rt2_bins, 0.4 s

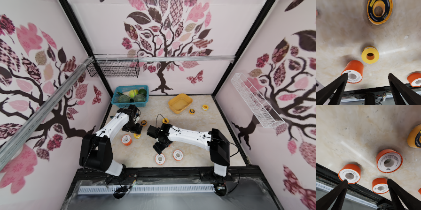R 160 30 78, -1 0 -100, 66 -75 0, 87. L 268 248 95, -1 0 -100, -24 -97 0, 88. Camera -57 63 797, 64 0 -77, -1 -100 -1

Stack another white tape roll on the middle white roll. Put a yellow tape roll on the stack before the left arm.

0 94 144 106 127 128 126 0 130 124 101 128 128 116 0
